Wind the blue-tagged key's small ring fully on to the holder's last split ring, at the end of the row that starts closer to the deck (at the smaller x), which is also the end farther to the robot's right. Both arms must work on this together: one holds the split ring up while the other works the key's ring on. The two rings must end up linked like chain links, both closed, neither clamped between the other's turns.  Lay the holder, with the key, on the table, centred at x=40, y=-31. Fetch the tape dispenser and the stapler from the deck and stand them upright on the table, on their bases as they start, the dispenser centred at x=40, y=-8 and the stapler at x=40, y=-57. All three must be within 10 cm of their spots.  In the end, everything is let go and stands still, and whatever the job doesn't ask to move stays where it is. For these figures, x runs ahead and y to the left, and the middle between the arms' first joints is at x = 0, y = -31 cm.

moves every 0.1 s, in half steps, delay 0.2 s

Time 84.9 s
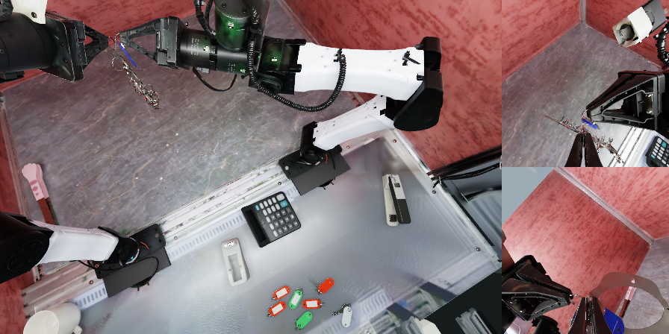C573 R448573328401486510495580559002 L444569323529566570592499462001

R498502487501494498500 L495500502
R497502489501494498500 L495500502
R497502492 L495500502
R498502495 L496500500
R497502496
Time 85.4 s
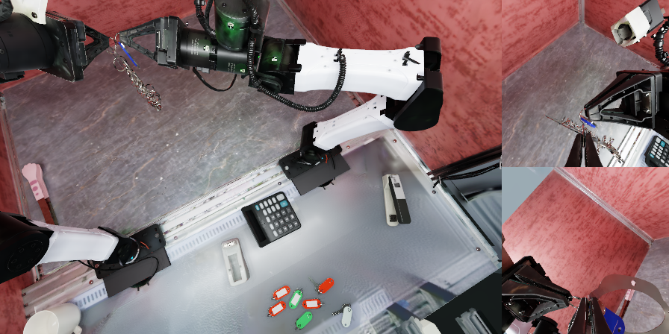C573 R448573328401487509495580559002 L444569323529566570592499462001

R499500497
hold
hold
R502496501
R502496501
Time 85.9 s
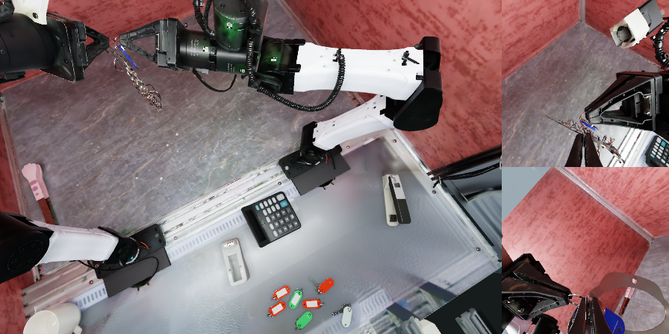C573 R447573327401488508495581559002 L444569323529566570593500462001

R502494501
R501494498
R502496501
R502496501
R502494501
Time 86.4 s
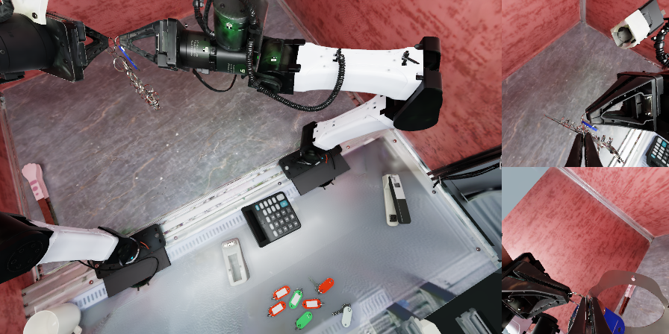C573 R447573327401488508495581559002 L444569323528566570593500463001

R500496500
R502496501
R502496501
R502496501
R500496500
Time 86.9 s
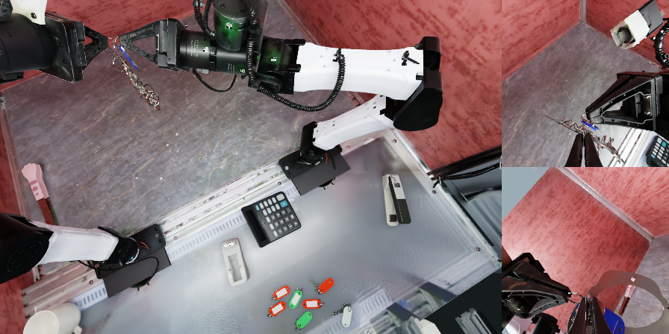C573 R447573327401488508495581559002 L444569323528566570593500463001

R502496501
R500496500
R500496500
R501496498
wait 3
R506496497512502499500
R512492495521502500500
R512484490530504498500
R510476485535504498500
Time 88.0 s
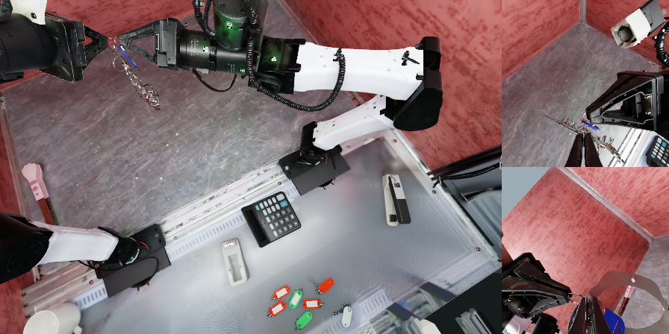C573 R447573327401487508495579561002 L444569323528566570593500463001

R506474480540506496500
R502480483541508495500
R500494491531508493500
R498506499519506494500
R495516504508506493500
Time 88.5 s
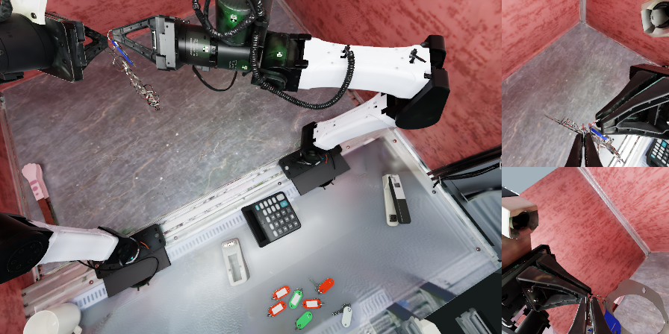C573 R449567324401485506495562578002 L444569323528566570593500463001

R495520506503504495500
R495518506
R493518505
R493518505
R493518505
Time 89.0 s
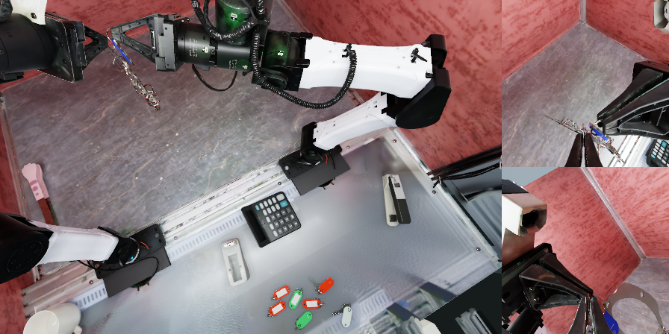C573 R449567324401485507497560580002 L444569323528566570593500463001

R493518505
R493518505
R495518504
R496516503
R498514504
R499508502
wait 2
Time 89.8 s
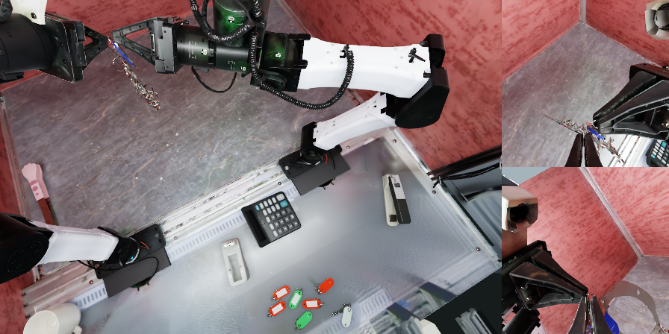C573 R448569324401487508498560580002 L444569323528566570593500463001

hold
R498504499
R496508500498498499500
R495506502
R493502501
R494498499
R493496501
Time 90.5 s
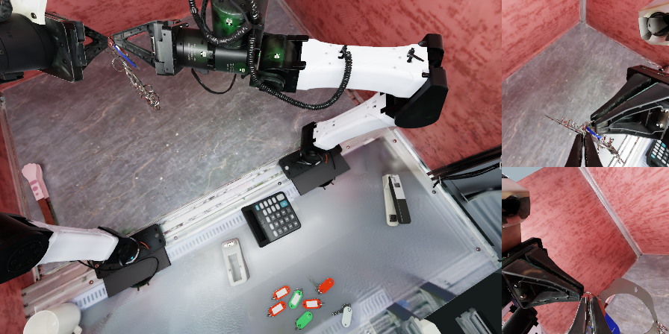C573 R447570325401489508499560580002 L444569323528566570593500463001

R496494500
R497494501
R500494500
R499494502
R500492500
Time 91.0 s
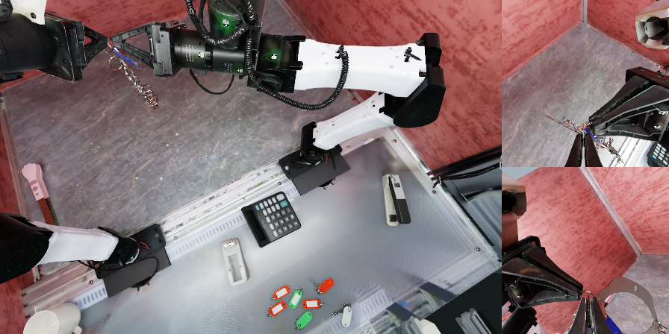C573 R446571324401489507499560580002 L443569323527566570593501463001

R500494500
R500494500
R500494500
R499494502
R499494502
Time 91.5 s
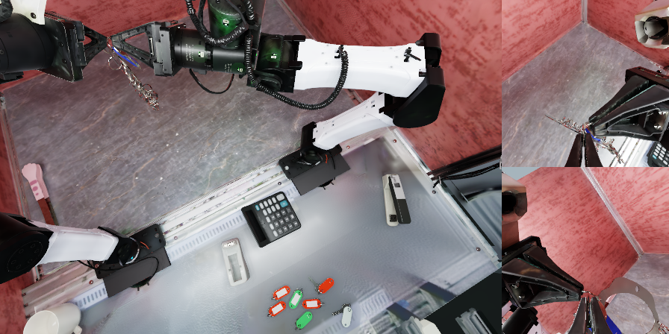C573 R446571324401488506498560580002 L443569323527566570593501463001

R500494500
R502494501
R502494501
R502494501
R502494501
R502494501
R502496501
R502496501
R502496501
R502496501
R502496501
R502496501
R500496500
R500496500
R500496500
R500496500 L502502501
L502504501
L502508501
L502510501
L503510499
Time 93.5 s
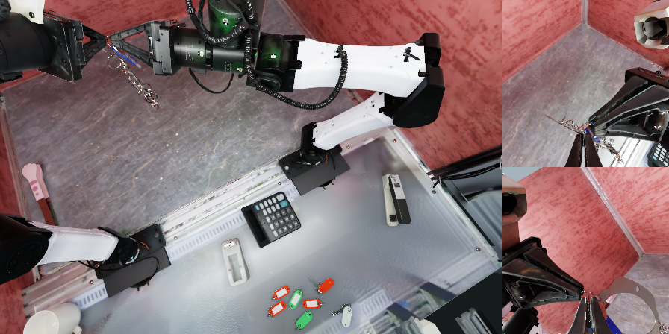C573 R446570325401488506498561580002 L443568323528565571593501463001

L503510499
L502510501
L502508501
L503510499
L503510499
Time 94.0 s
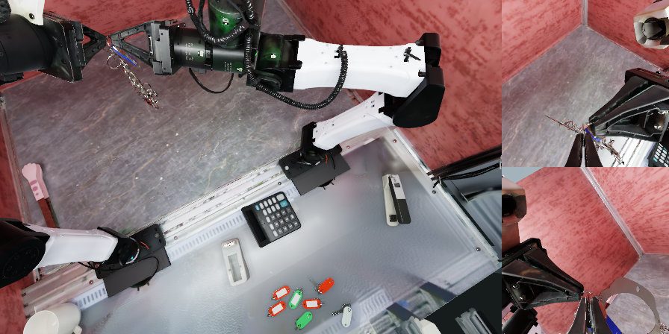C573 R446570325401488507498561580002 L443569323527564571593501464001

L503510499
L503510499
L503510499
L503510499
L503508499
L503508499
L503506499
L503506499
L503506499
L503506499
L503506499
L503504499
L503504499
L503504499
L502502496
L502498496
L501496494
L501496494
L500494491
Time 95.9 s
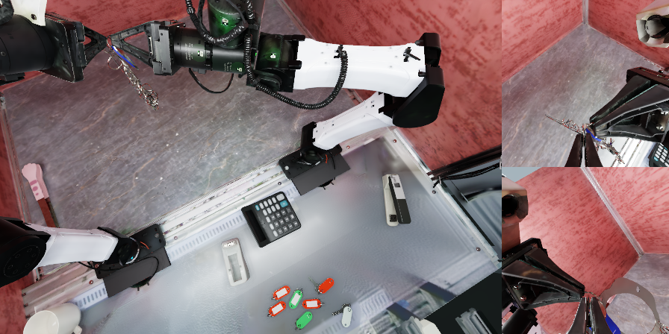C573 R446570325401488507498561580002 L443569323527565571593501464001

L500492491
L498490490
L498488490
L498486490
L500486491
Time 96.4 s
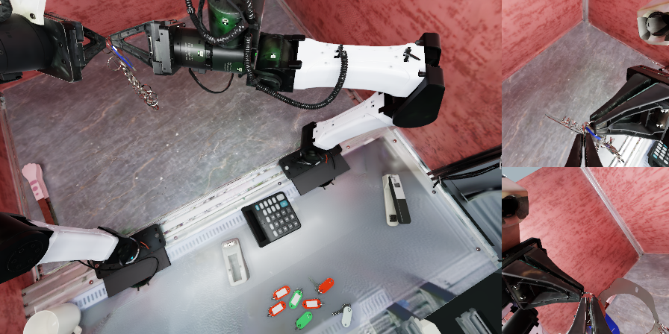C573 R446570325401488506498561580002 L443569323526566570593501464001

L500486491
L499488493
L499488493
L499488493
L499488493
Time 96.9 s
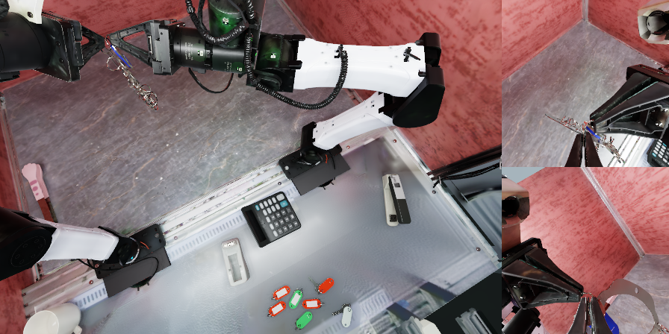C573 R446570324401487506497560580002 L443568322526567570593501464001

R500506500 L501486498506502497500
R497518496498498495500 L491478509512496499500
R497520496499498493500 L481478515512490502500
R497520496499498493500 L481478515512490502500
R497520496499498493500 L484480514512492502500
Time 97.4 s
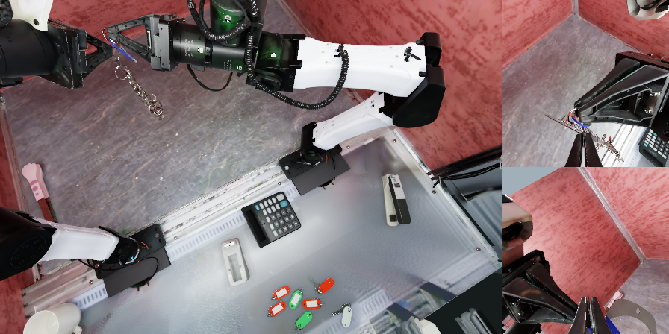C573 R447567325402484508497560580002 L445570320532569565591497459001

R497520496499498493500 L487488511508494502500
R497520496499498493500 L489492508506494501500
R498518499499498493500 L490492506506496501500
R497518496498498495500 L493494505504496500500
R497516496 L495492504
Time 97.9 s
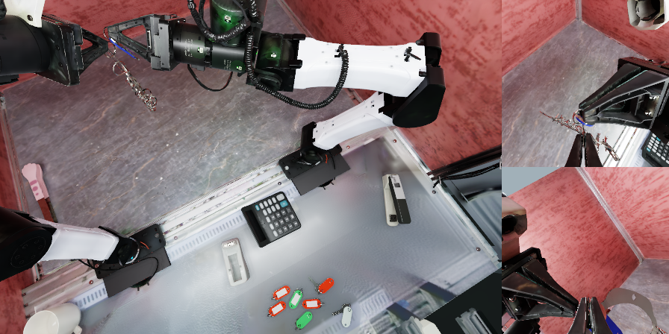C573 R447568326402485509498560580002 L444568320530567568592499460001

R498510495 L499494502
R500500496
R502492496 L500506496
R503490499 L501510494
R502490501 L501510494
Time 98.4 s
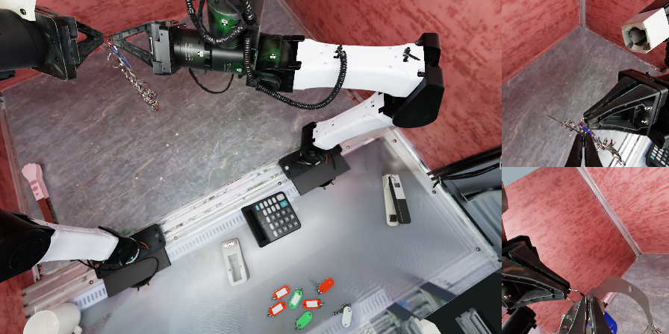C573 R446571325401489508500561579002 L444566322529564571593500462001

R503490499 L501510494
R502490501 L501508494
R502490501 L501508494
R502490501 L501506494
R502492501 L502504496
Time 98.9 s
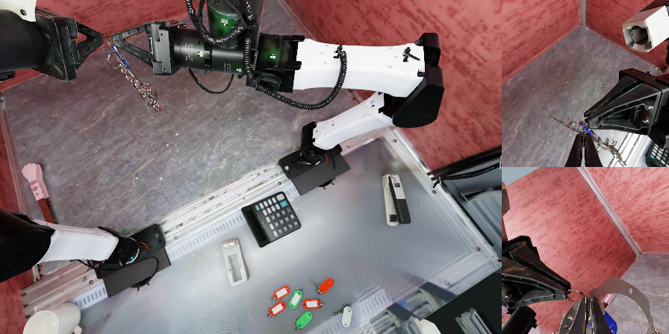C573 R446571325401489508499561579002 L443567322529565571593500462001

R503492499
R503492499
R503492499
R503492499
R503492499
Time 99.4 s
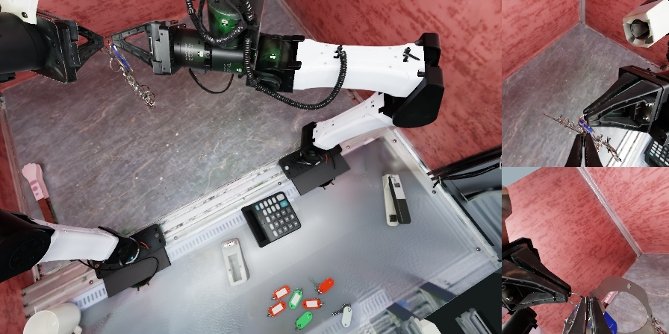C573 R446571325401488508499561579002 L443567321529565570593500462001

R503492499
R503494499
R503494499
R503494499
R503494499
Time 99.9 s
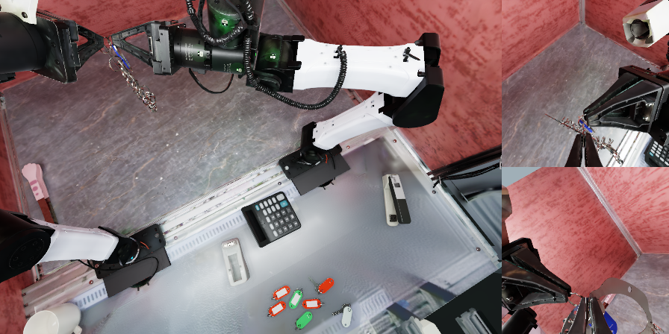C573 R446571325401488508499561579002 L443567321529565570593500462001

R503494499
R502494501
R501500498
hold
hold
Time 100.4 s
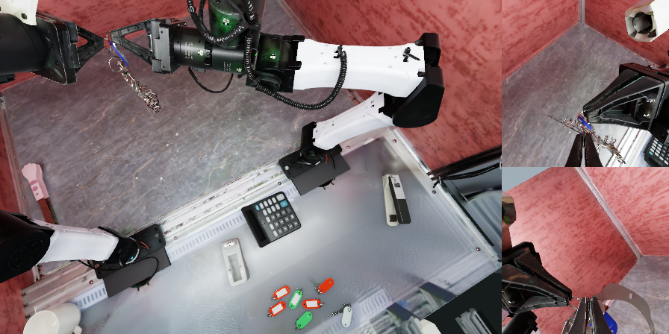C573 R446570326401487509499561579002 L443567321529566570592500462001

hold
hold
hold
hold
hold
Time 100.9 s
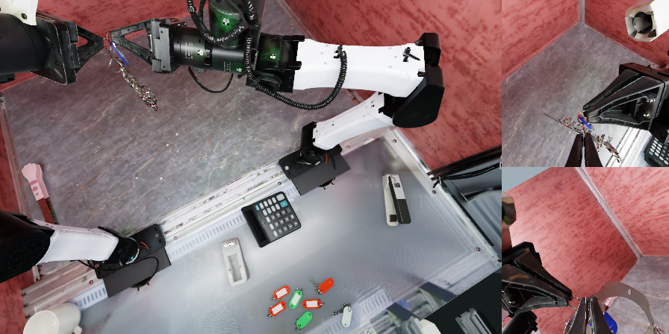C573 R446570326401487509499561579002 L443567321529566570592500462001

hold
hold
hold
hold
R498504499 L500498504
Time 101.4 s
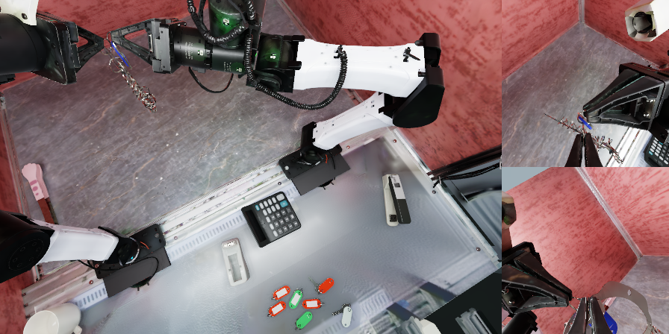C573 R447570326401487509499561579002 L443568321529566569592500462001

R496506500 L500496504
R492510503 L501496503
R494510503 L503496504
R494510503 L503496504
R494510503 L503496504
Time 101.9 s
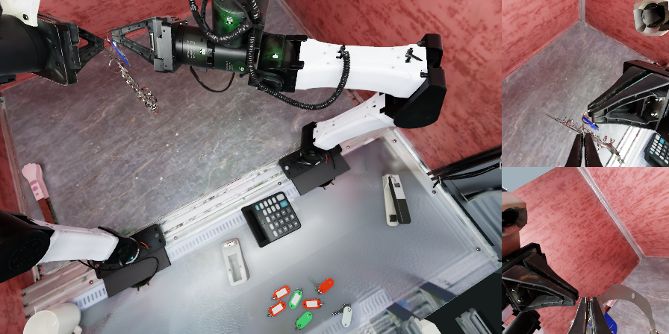C573 R447569325401485508497561579002 L443568321529566569593500462001

R494510503 L503496504
R494510503 L504496502
R495508502 L502496501
R496506503 L502494501
R497506501 L502494501
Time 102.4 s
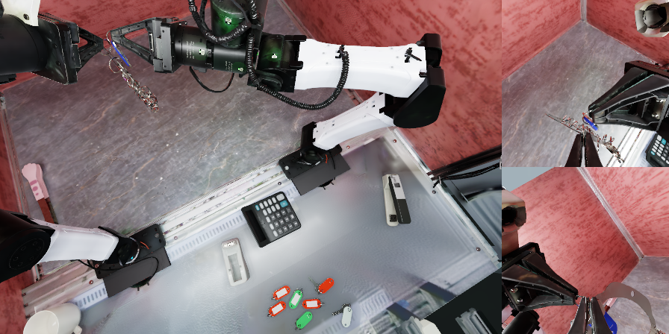C573 R447569325401486508498561579002 L443568321527566570593501463001

R498504499 L504496500
R498504499 L504498500
L504500500
L504500500
L504500500
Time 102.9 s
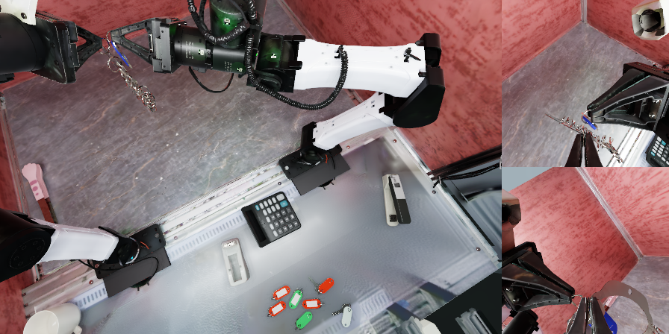C573 R447569326401486509499561579002 L443567321527566570593501463001

hold
hold
hold
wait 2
L502496501
L502496501
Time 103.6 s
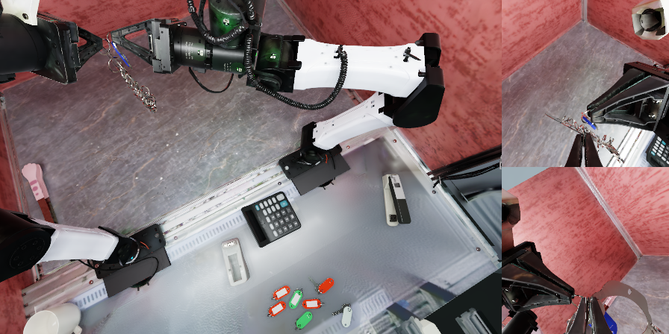C573 R446570326401487509499561579002 L442568321527566570593501463001

L503496499
L504496500
L503494499
L502494501
R505494494487496502500 L502494501
R511492492474494502500 L502494501
R511490488464492504500 L502494501
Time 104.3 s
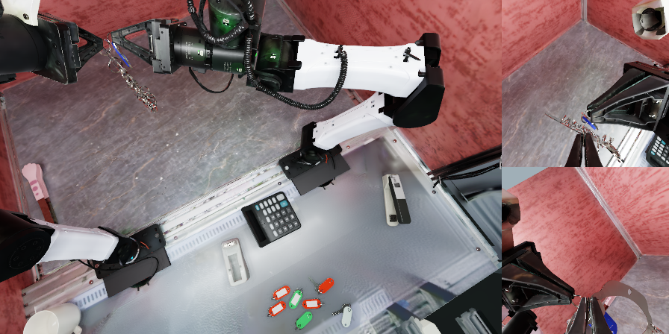C573 R446570326401487509499561579002 L442568321527567570593500463001

R509488482458492503500 L502494501
R506486480464494504500 L499496502
R504486480469494504500
R500488478473492504500
R500490491481496501500 L500504500
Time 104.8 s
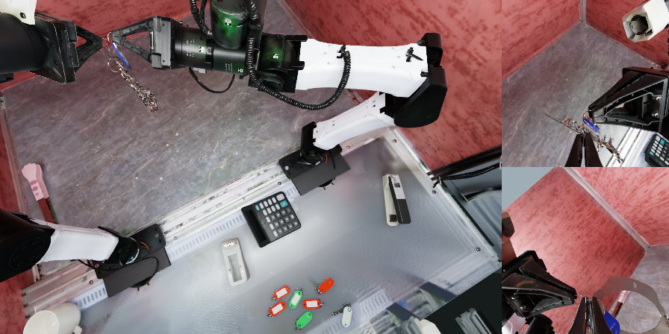C573 R447569324401487509496576565002 L443567321528565570593500463001

R500490504487502502500 L493512496497498505500
R501490507492504503500 L490512497496496507500
R503490508495504502500 L491512495496496507500
R503490508496504503500 L491508495497498505500
R503488506498504504500 L493508496
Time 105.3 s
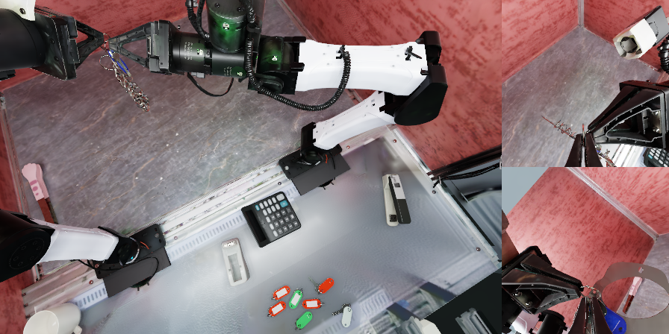C573 R446570322401488506494580559002 L444566322530564571592499462001

R503488506498504504500 L493508496
R505488507498504504500 L493508496
R505488507498504504500 L496506495
R503488506498504504500 L496506495
R505488507 L496504495
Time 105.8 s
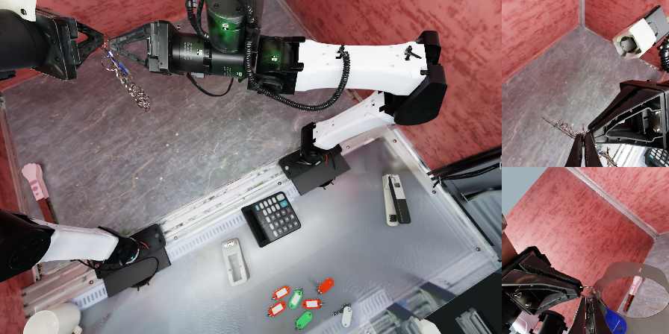C573 R446570322401489506494581559002 L444567322529564571592500462001

R503490506 L497504496
R503494504 L497502496
R503494504
R503494504
R504494502
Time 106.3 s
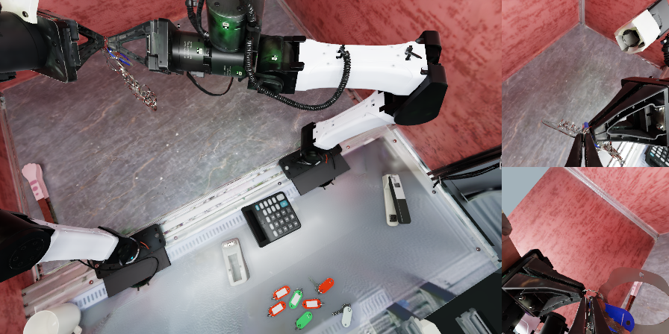C573 R446569322401488507494581558002 L443567322529565570592500462001

R504494502
R504494502
R502494501
R502496501
R502496501
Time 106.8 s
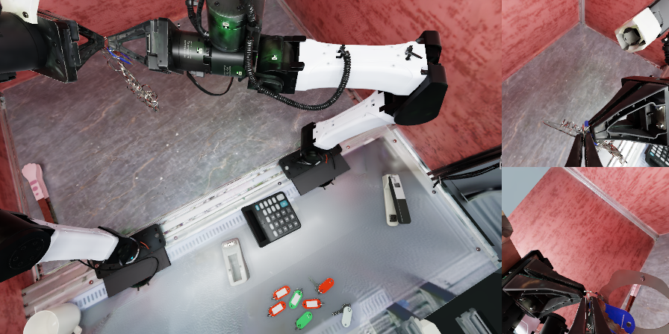C573 R446569322401488507494581558002 L443567321529565570592500462001

R502496501
R502496501
hold
hold
hold
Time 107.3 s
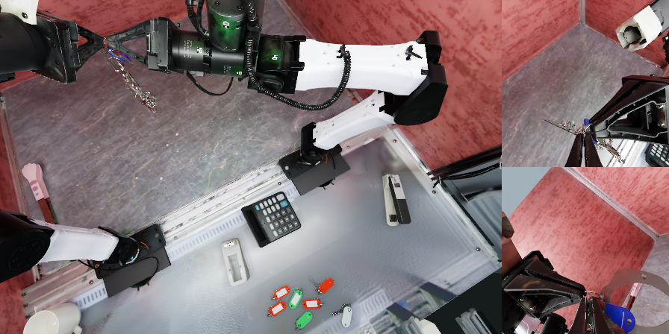C573 R446569322401488507494581558002 L443567321529565570592500462001

hold
hold
hold
hold
hold
